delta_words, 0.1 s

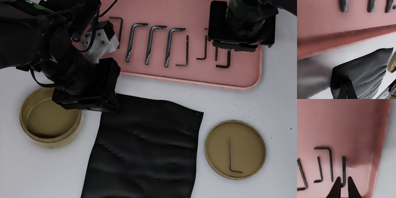R 164 666 432, 3 99 16, 99 -1 -11, 9. L -40 683 320, 51 85 -10, 84 -52 -15, 0. Camera 701, 2 90 44, 100 -3 0

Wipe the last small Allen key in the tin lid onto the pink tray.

R right 1 up 38 near 33 tipnear 1 tipleft 1 close 1 L left 4 down 4 near 2 tipleft 2
